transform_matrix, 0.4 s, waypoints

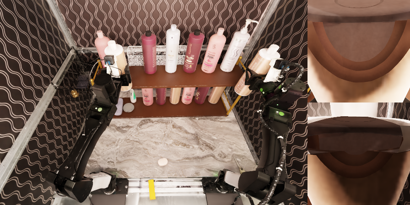R 382 -407 499, 100 2 9, 2 -100 0, 73. L 406 210 514, 99 -6 9, -6 -100 2, 73. Camera -122 51 907, 63 1 -78, -1 -100 -2
right matrix: -0.087 0.024 0.996 0.382 -0.005 -1.000 0.024 -0.407 0.996 -0.003 0.088 0.499; gripper: 0.073
left matrix: -0.088 -0.057 0.994 0.406 0.023 -0.998 -0.055 0.210 0.996 0.018 0.089 0.514; gripper: 0.073

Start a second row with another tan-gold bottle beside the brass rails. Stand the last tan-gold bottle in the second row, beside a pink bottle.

right matrix: -0.072 0.023 0.997 0.374 -0.016 -1.000 0.022 -0.407 0.997 -0.014 0.072 0.456; gripper: 0.032
left matrix: -0.056 -0.055 0.997 0.357 -0.003 -0.998 -0.055 0.192 0.998 -0.006 0.056 0.487; gripper: 0.032
